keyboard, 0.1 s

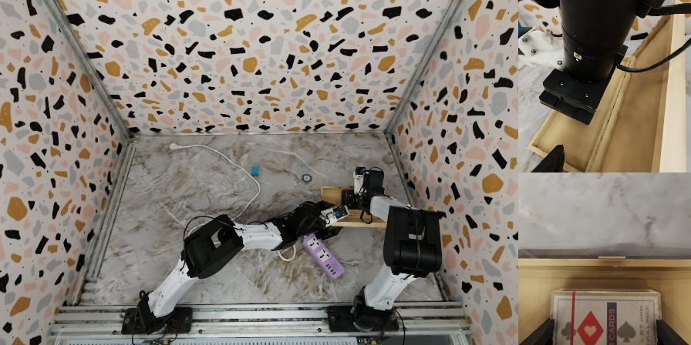R 346 941 525, 2 84 54, 100 0 -4, 77. L 251 880 424, 83 38 41, 33 26 -91, 72. Camera 964, -1 82 57, 100 1 0

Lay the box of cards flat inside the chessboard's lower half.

R> f1 x6
